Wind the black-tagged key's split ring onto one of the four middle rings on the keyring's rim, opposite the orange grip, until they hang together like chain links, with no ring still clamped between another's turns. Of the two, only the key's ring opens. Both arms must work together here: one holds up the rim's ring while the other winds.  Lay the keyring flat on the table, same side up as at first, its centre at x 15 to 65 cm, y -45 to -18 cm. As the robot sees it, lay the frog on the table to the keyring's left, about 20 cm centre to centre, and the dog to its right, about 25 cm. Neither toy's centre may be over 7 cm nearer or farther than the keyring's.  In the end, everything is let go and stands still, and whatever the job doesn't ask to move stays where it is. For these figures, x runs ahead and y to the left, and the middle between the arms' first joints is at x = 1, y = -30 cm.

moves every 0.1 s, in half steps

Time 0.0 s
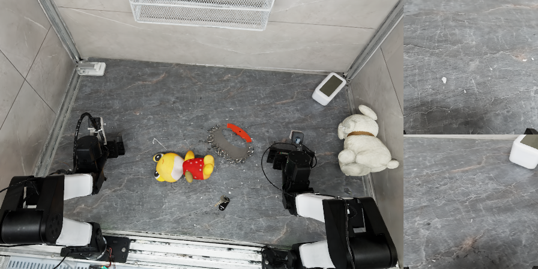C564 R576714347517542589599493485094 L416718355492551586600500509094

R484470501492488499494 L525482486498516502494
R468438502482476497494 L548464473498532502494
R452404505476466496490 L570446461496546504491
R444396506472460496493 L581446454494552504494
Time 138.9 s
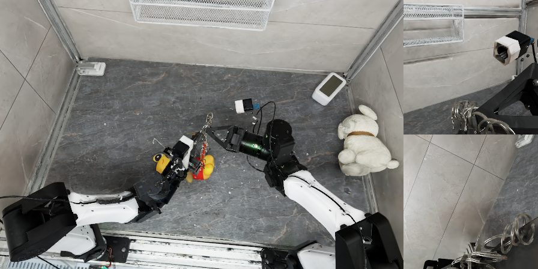C564 R504667334407508536522590537001 L498667332550485585586508450004

R497504492462494527500
R497506488462494527500
R497506486462492527500
R495506484462492527500
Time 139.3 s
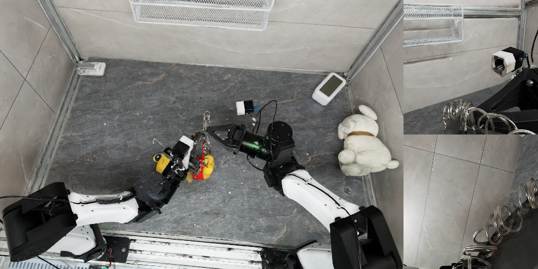C564 R504668335406503535510598518001 L499667331551485585586508450004

R495506484462492527500
R495506484473492520500
R495504484485492513500
R495504484495492508500
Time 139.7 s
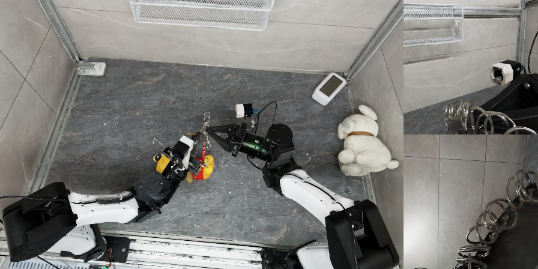C564 R504668335406500534501600504001 L499667331551485585586508450004

R495504484498494504500
R495504484502494504500
R495504484502494502500
R495504484504494502500
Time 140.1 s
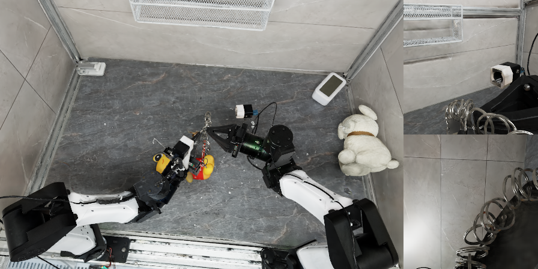C564 R504668335406499534500600504001 L499667331551485585586508450004

R495502486
R495502490
R495502492
R498502494
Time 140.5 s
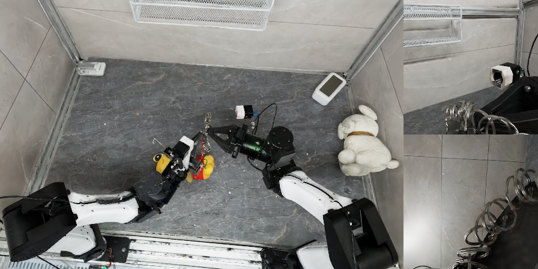C564 R504668334406498533499600505001 L499667331551485584586508449004

R498502494
R498502496
hold
hold
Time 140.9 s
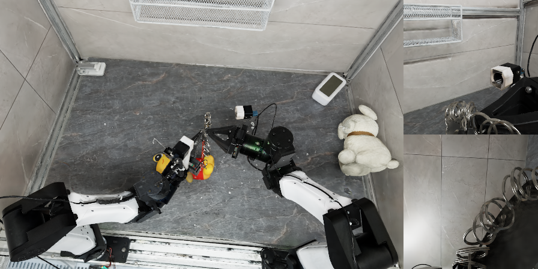C564 R504669334405498532499600505001 L499667331551485584586508449004

hold
hold
hold
hold
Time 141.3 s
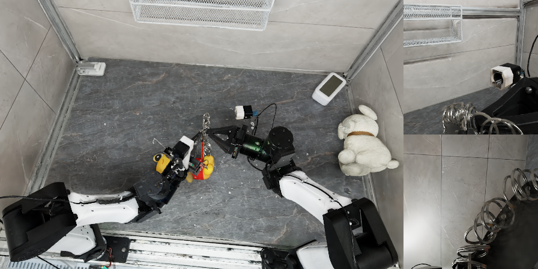C564 R504669334405498532499600505001 L499667331551485585586508449004

hold
L498500500498498500514
L498500500500498500510
L498500500500498500506
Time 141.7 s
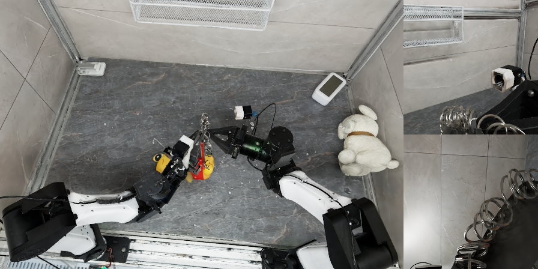C564 R504669333405498531499600505001 L499666332550484585586507450015

L498504500
L498504500
hold
hold
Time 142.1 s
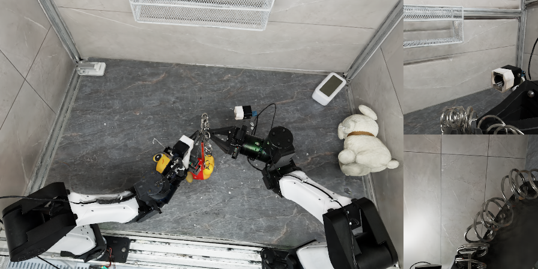C564 R504669333405498531499600505001 L499666332550484585586507450014

hold
R502496502513504491500
R502494502527504484500
R502490504539506477500 L500504500
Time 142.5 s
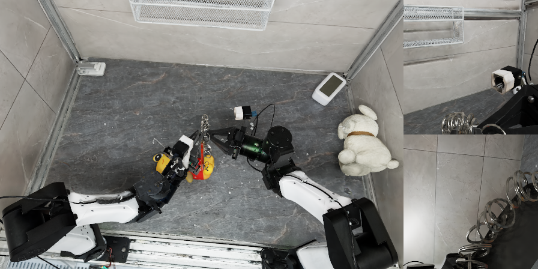C564 R504671333405501531504599510001 L499666332550484585586507450014

R504478504548506475500 L500504500
R504466504554506474500 L500504500
R502460506558506474500 L500504500
R502462504558506474500 L500504500
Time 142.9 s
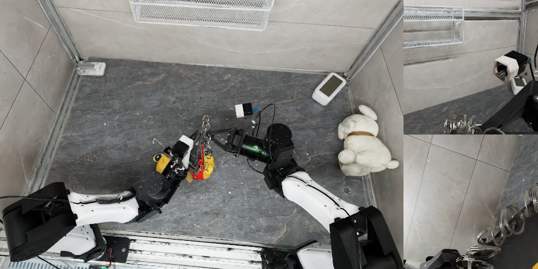C564 R504670333406507533518593532001 L499666332550484585586507450014

R502466504556506472500 L500504500
R502470504556506472500 L500506500
R502466504556508472500 L500508500
R502466502556508472500 L500510500
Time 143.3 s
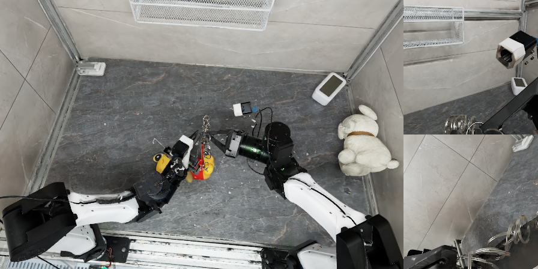C564 R504670333408512536531579552001 L499666332550484585586507450014

R502464502558506472500 L500512500
R502462502558506474500 L500516500
R502462504558506474500 L500516500
R502462502558506474500 L498516500
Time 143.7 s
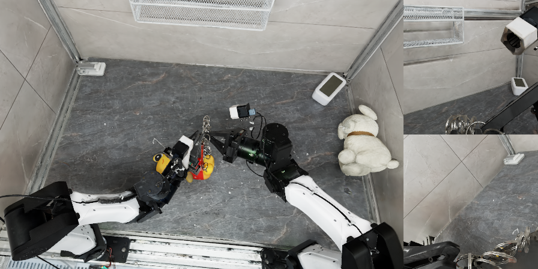C564 R503670332410516541542559569001 L499667332550483585586507450014

R502460502558508474500 L498514500
R502458502558508474500 L498514500
R502458502558508474500 L500516500
R504460502558508474500 L500514500
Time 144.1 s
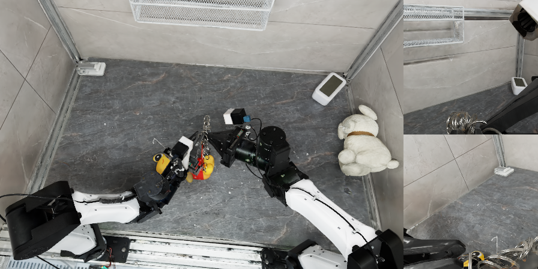C564 R503669331413518546550533580001 L499667332550483585586507450014

R504462502556508476500 L500514500
R506464504543506483500 L500510500
R506468504528504492500 L500512500
R506472502516504497500 L500512500
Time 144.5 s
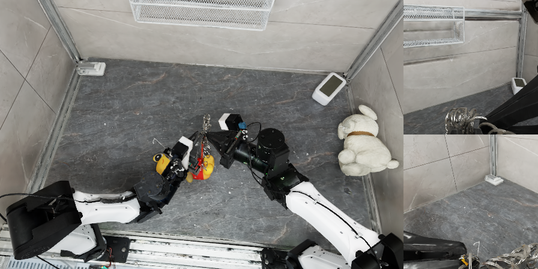C564 R503668331415518550552513584001 L498667332550483585587507450014

R506474502510502501500 L500514500
R504472500506502504500 L502512500
R504472500506502504500 L502506500
R504474500504502504500
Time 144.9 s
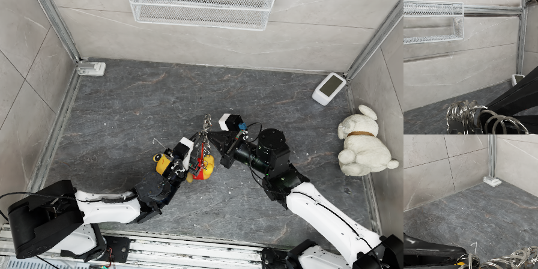C564 R503666331416517551553511584001 L499669332550484585586507450014

R502478500
R500484502
R500488504
R500490502
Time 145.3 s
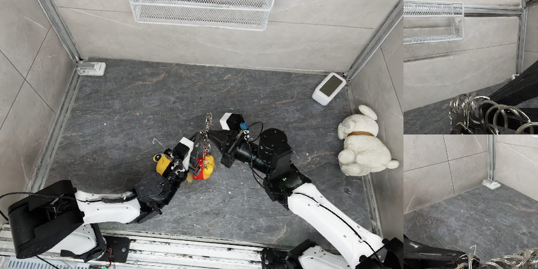C564 R503665331416516551553510584001 L499669332550484585586507450014

R500494502
hold
hold
hold
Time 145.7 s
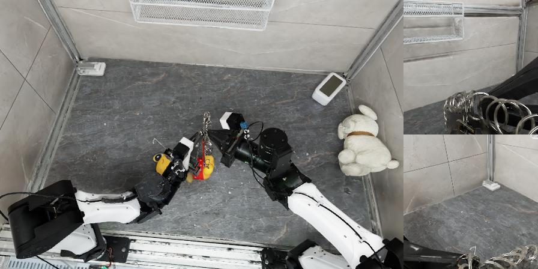C564 R503664331416515552553510584001 L499669332550484585586507450014

hold
hold
hold
L500500498500502500495
L498500498500502500495
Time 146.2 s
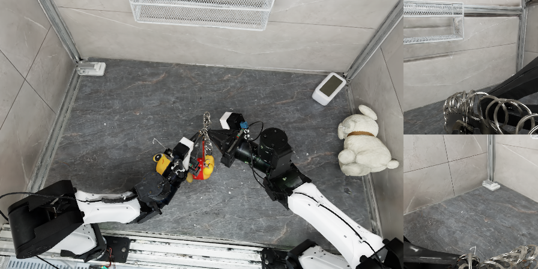C564 R503664331416515552553510584001 L499669332550484585586507450011

L500500498500502500495
L500500498500500500495
L498498498500500500495
hold
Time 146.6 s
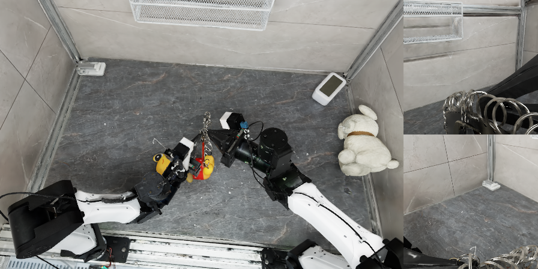C564 R503664331416515552553510584001 L499669331551484585586508450002

hold
hold
hold
hold
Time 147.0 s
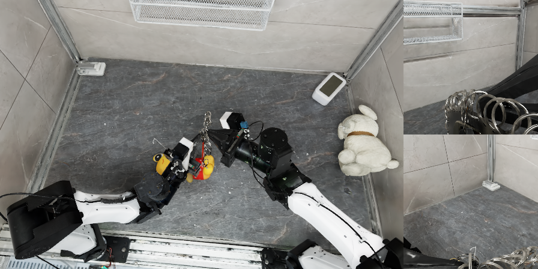C564 R503664331416515552553510584001 L499669331551484585586508450002

hold
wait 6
R500504502490498505500
R502504504479496509500
R500506504469494514500
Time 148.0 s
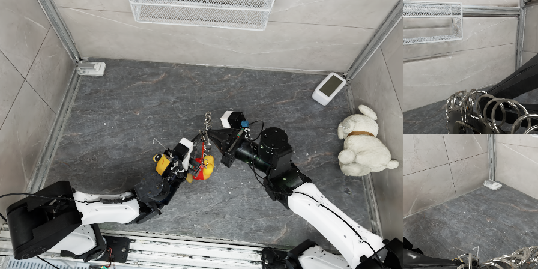C564 R503664331415515551553515584001 L499669331551484585586508449002

R500506506463492517500
R500508506461492519500
R500510504461490519500
R500510502459490519500
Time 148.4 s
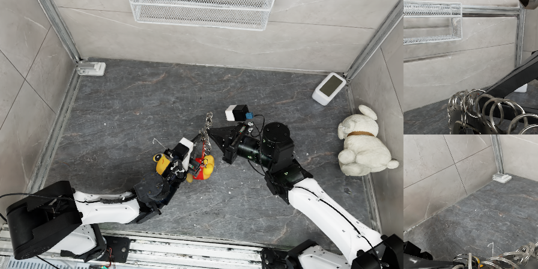C564 R504664332413516546548534581001 L499669331551484584586508449002

R498510502459490519500
R498508502459490521500
R498510502459490521500
R498508502459490521500
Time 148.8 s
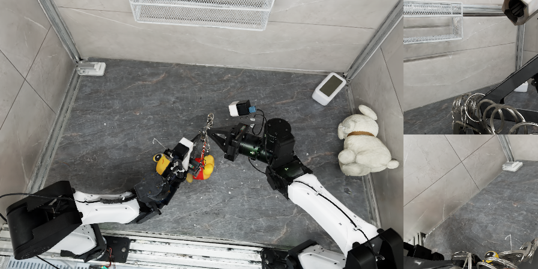C564 R504666333410516540542554573001 L498669331551485585586508450002

R498504500459492521500
R498502500459492521500
R498502500459492521500
R498504500459490521500
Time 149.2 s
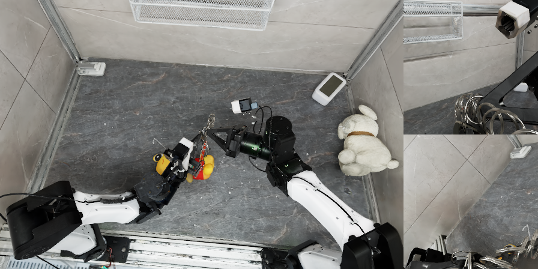C564 R504666333408515535535571561001 L498669331551485585586508450002

R498504500461490523500
R498504500461490523500
R498506498461492523500
R498508496461492521500
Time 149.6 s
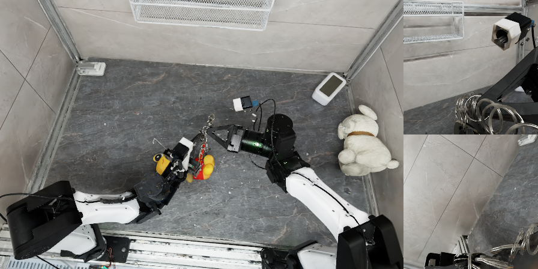C564 R504666333405511531525585546001 L498669331550485585586508450002

R498512494461492521500
R499518492461490519500
R499522492459490519500
R499526490459490519500
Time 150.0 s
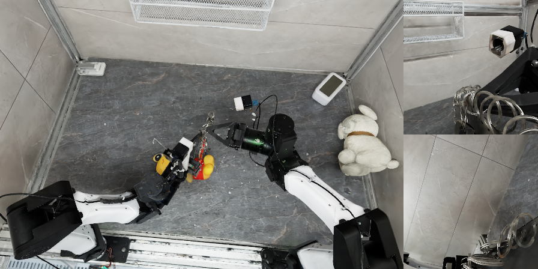C564 R504665334404506527515594531001 L498669331550485585586508450002

R499526488459490519500
R499526488459490519500
R499524488459490519500
R499522490471492514500
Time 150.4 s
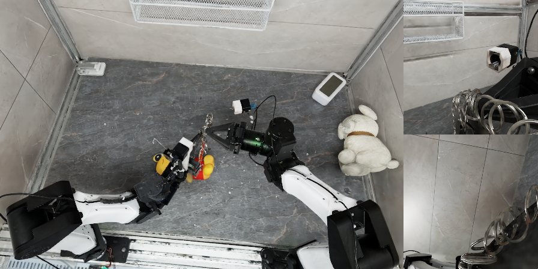C564 R503666333403501524504599514001 L498669331550485585586508450002

R501520492480494507500
R502518494490496503500
R504520494494498500500
R504522496
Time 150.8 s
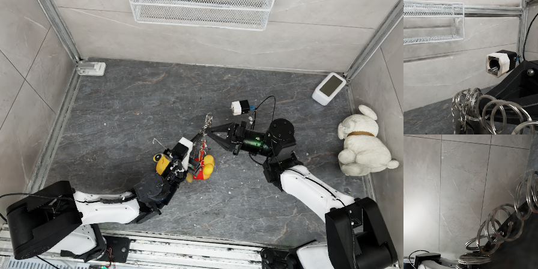C564 R503666333403499522501600509001 L498669331550484585586507450002

R504524496
R502522498
R502518500
R500510500
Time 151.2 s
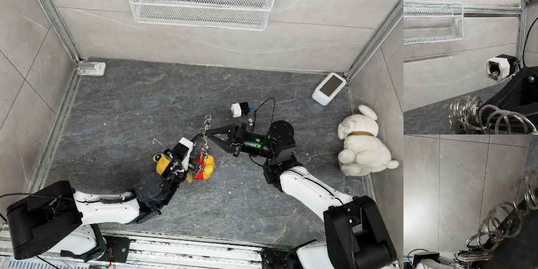C564 R503668332402499522501600508001 L498669331551484585586507450002

R500508500
R500508500
R500508502
R500508502
R500508500
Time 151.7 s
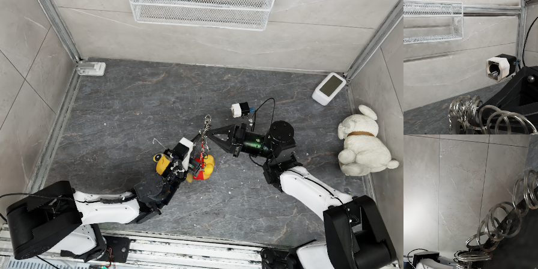C564 R503668332402499522501600508001 L498669331551485585586508450002

R500506500
R500506500
R500504500
R500504500
R500504500
R500504500
R500504500
R500504500
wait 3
R500506500
R500508502
R500508502
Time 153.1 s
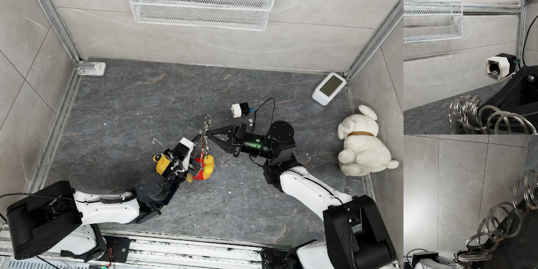C564 R503668332402500522501600508001 L498669331551485585586508450002

R500510502
R500508502 L500496500
R500508502 L500494500
R500506502 L500494498
R502504502 L500492498
R502504502 L500492500
R502506502 L500492500
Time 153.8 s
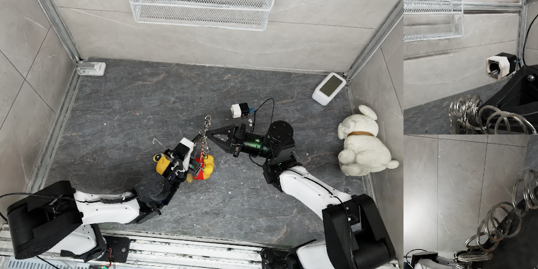C564 R503669332402500522502600508001 L498670331551486585586508450002

R500504502 L500492500
R500504500 L500492498
R500504500 L500494500
R500504500 L500494500
R500504500 L500492500
L500492500
L500494498
L500494500
L500494500
L500494500
L500494498
L500492498
L498492500
L498492500
L500494500
L500494500
L500494500
R500502500486498507500 L500494500
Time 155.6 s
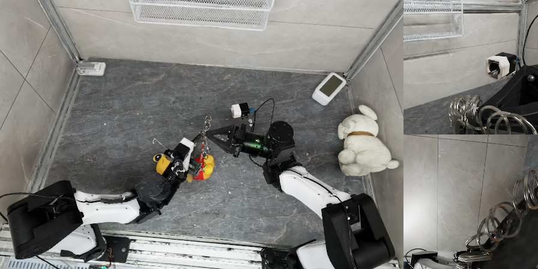C564 R504669332402499522501600508001 L498670331551486585586508450002

R500502500473498514500 L500494500
R500502500461496519500 L500494500
R500502500455496523500 L500494500
R500500500453496523500 L500492498
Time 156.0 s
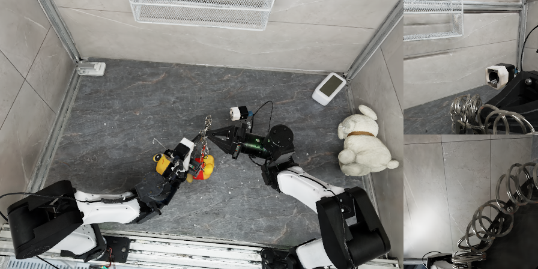C564 R503669332402494521493599493001 L498670331551486585586509450002

R500500500452496525500 L500492500
R500498500463496519500 L498492500
R500498500475496512499 L498492500
R500498500486498505499 L500494498
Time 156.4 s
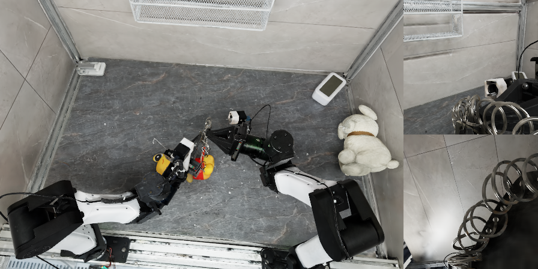C564 R504669333403489521485596478001 L499670331551486585586508450002

R500498498492498503500 L500494498
R500500500494500500500 L500496500
hold
hold
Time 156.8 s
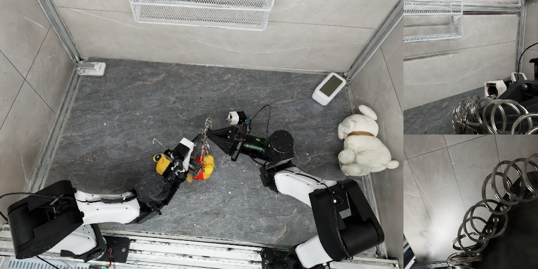C564 R504669332403489521484596476001 L499670331551485585586508450002

hold
hold
hold
R500498498508502495500
R500494498515502491499
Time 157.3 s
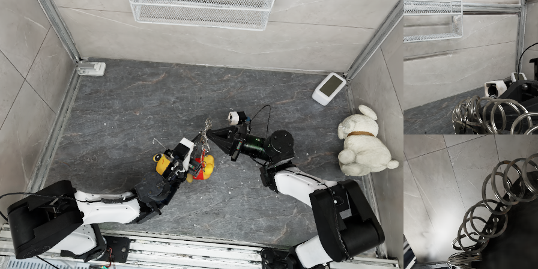C564 R504669333403490521484596476001 L499670331551485585586508450002

R500492498525504486500
R500488498531504484499
R498488498525502486500
R498490498519500491500
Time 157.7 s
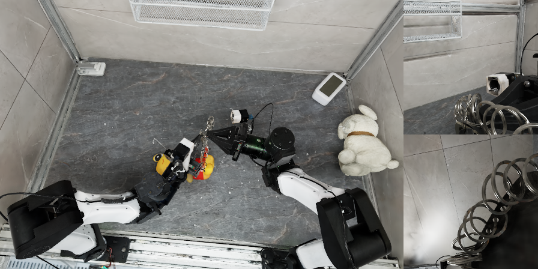C564 R504669332403494523490598484001 L499670331551485585586508449002

R498490500514500495499
R498488498512498497499
R498488498510498499500
R498488498510498499499
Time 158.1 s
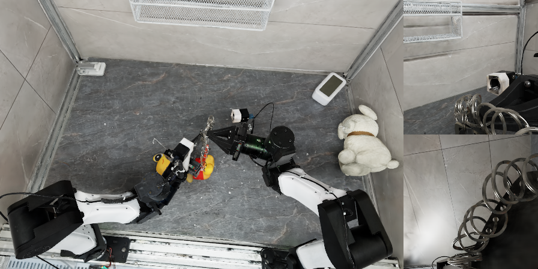C564 R504669332403495524492599486001 L499670331551485585586508449002

R498488498508498499500
R498490498508498499499
R498490498506498502500
R500490498
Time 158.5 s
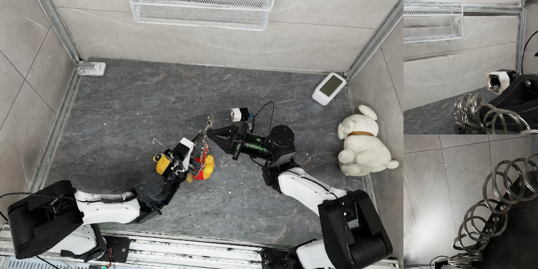C564 R504669333403496523492599488001 L499669331551485585586508450002

R500492498
R500492500
R500492498
R500492498
R500494498
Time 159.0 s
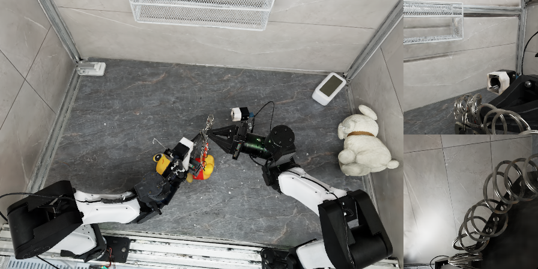C564 R504668333403495523492599489001 L499669331551484585586507450002

R500496498 L500504500
L500506500
L500508500
L500508500
